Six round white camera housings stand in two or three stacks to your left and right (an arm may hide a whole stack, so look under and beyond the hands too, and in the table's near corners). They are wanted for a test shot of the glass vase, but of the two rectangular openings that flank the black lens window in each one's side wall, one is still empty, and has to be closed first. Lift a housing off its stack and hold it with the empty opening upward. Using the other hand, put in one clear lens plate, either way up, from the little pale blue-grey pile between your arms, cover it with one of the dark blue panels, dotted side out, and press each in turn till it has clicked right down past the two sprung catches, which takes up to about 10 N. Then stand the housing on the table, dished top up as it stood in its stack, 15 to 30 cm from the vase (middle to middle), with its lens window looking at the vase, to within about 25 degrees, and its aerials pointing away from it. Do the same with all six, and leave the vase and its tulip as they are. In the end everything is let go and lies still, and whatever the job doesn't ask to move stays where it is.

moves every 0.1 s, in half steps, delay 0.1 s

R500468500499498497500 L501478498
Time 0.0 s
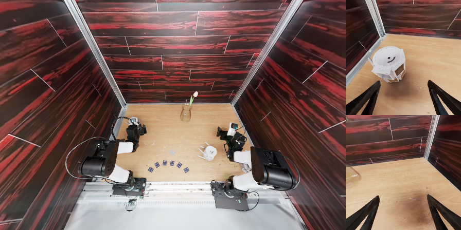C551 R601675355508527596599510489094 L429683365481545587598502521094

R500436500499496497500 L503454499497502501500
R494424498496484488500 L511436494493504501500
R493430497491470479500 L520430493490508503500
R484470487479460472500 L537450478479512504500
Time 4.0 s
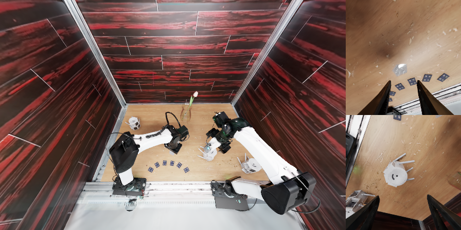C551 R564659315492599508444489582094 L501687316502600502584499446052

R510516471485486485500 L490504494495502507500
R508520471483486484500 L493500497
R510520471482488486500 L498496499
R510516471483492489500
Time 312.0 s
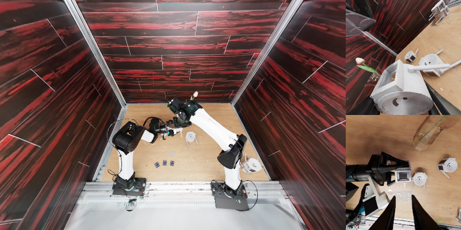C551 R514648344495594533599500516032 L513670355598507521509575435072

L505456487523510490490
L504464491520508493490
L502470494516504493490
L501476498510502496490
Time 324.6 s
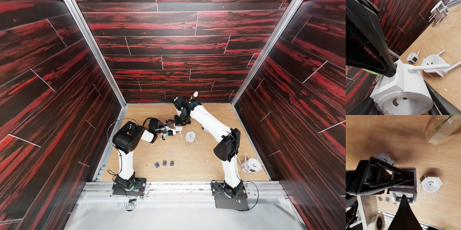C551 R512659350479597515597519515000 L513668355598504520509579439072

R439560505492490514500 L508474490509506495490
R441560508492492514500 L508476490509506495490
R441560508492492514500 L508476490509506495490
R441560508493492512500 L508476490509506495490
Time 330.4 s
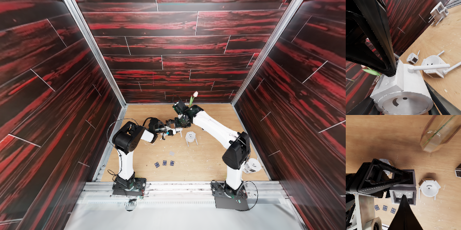C551 R512659350480592532598516515000 L513668355598504520509578438072

R501556520 L509474489511508494490
R500562522494500500500 L509474489510508496490
R501566524494500500500 L509474489510508496490
R501570524494500498500 L509474489510506496490
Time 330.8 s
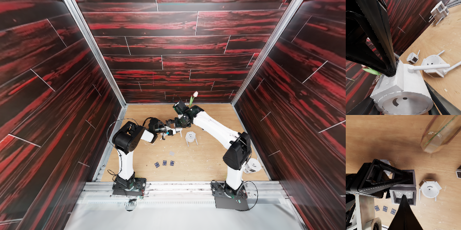C551 R512659351479592532597517516000 L513668355598504520509578438072

R501568524494500498500 L509474489511508494490
R501568524493500497500 L509472489513508495490
R500566522481498494500 L510472487513508495490
R501566520471498492500 L510472487513508495490
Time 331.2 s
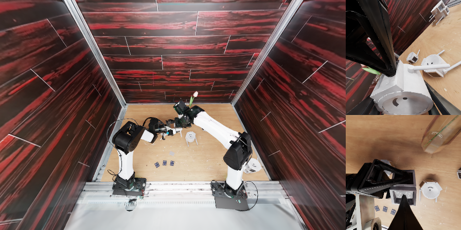C551 R512659351478592532597518516000 L513668355598505521509578438072

R501568518461496490500 L510472487513508495490
R502568516459494490500 L509472484513510495490
R504568512467496491500 L511472483513510495490
R504568512477498493500 L512472481513512495490
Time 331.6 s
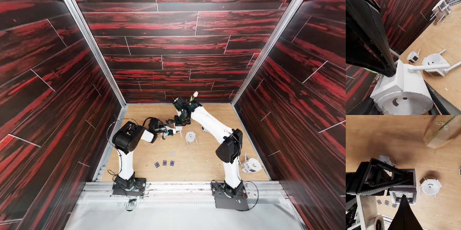C551 R512659351479596517597518515000 L513668356597505522510578438072

R504568512485498494500 L512472481513512495490
R503568514488500493500 L511472483513512495490
R502568516490500494500 L509472484513510495490
R501568518490500494500 L507472488513508495490
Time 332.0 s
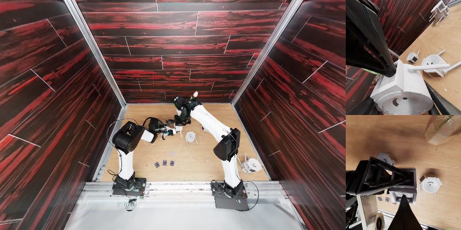C551 R512659351479597514597519515000 L513668355598504520509578438072

R500570522502502494500 L506474490511506494490
R499570523514504497500 L506474490511506494490
R499570528525506497500 L506474492510506496490
R495568533531508498500 L503476497510504496490
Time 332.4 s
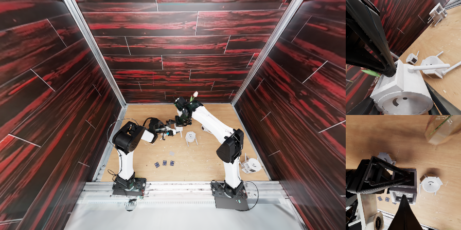C551 R513659349477595520596520517000 L514668353598504517508579439072

R493570538524508495500 L499478502509500495490
R494570541514508493500 L499480502508500497490
R494572541505506493500 L499480502508500497490
R495574539501506492500 L501482503506500496490
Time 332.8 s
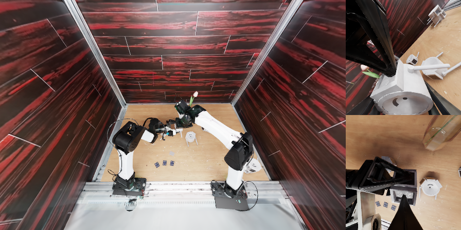C551 R513658349476593529596520518000 L514667354598503517508579440072

R496574537501506492500 L502482501506500496490
R498574536499506491500 L503482499506500496490
R498574536499506491500 L503482499506500496490
R498574536499506491500 L503482499506500496490
R499552530500506496500 L503482499506500496490
R502532522499504497500 L503482499506500496490
R503512514 L503482499505500498490
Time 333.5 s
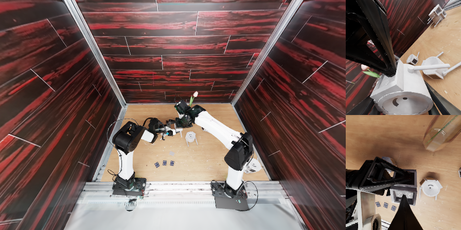C551 R512658349475592530596520518000 L514667354598502517509580440072

R505496509498504499500 L503486499
R506482502497502501500 L503494499
R507470499498502504500
R505478504 L500510506492498503490
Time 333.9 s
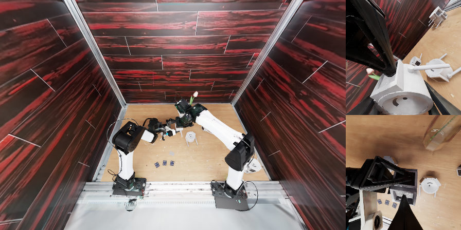C551 R513653347475593528596521518000 L514662352599498515510584446072

R503492510 L496522509487494505490
R502502516 L495534513482492508490
R502506516 L494538515482492508490
R501506518 L494538515482492508490
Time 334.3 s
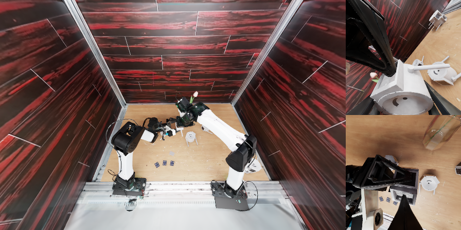C551 R513651346474592528596521519000 L515660352599496513510585449072

R499508517 L494538515482492508490
R500506515 L495536513482492508490
R498506514 L495536513482492508490
R495506511 L495532513484492507490
R493504506 L494526510487494505490
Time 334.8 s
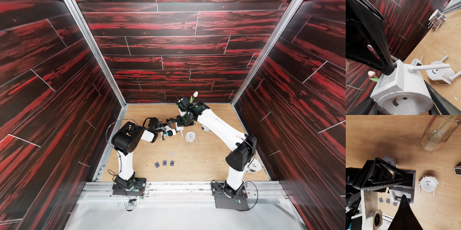C551 R514652348475592528596521517000 L515662352599498514509583445072

R495500502 L495520507492496503490
R494494498 L496516505495496502490
R495494496 L497514501
R498496495 L497512501
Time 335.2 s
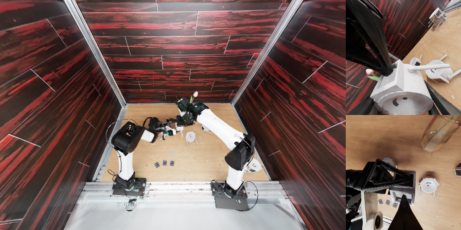C551 R514653349475592529596521517000 L515663353599500515509582444072

R498496495 L498512499
R498496495 L499510502
R498496495 L499508502
R500496496 L499508502
R502498496 L499508502
R502498496 L500506500
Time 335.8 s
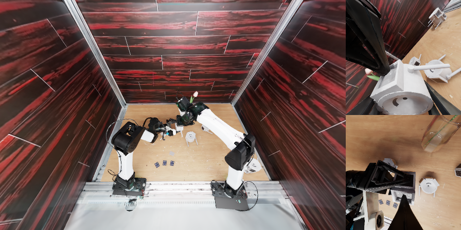C551 R514652349474592530596522517000 L515664353599500516509582443072

R502498496
R502498496
hold
hold
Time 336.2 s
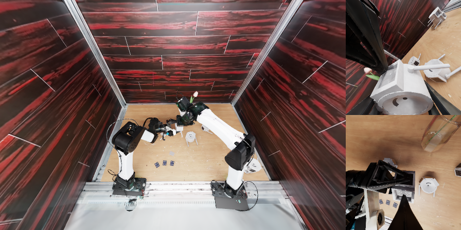C551 R514653349475592529596521517000 L515664353599501516509581442072

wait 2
R498502499
R497506501
R497510503
R498512506
R497516512502502501500
R499518517503502499500
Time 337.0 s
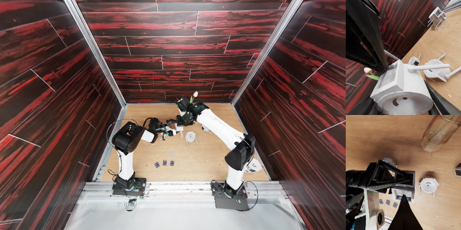C551 R514652349474592530596522517000 L515664353599501516509581442072

R499530523503502497500
R499540530504504495500
R499554539503506493500
R500566541503506493500
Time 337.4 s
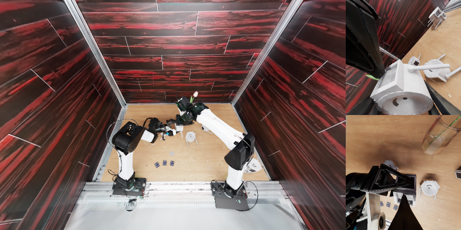C551 R512653352474591532596522517000 L514665353599501517509581442072

R503560534501506492500
R503562534500504494500 L502488496505504498490
R502566533500504494500 L502482494508506497490
R502570533499506493500 L505480493510506496490
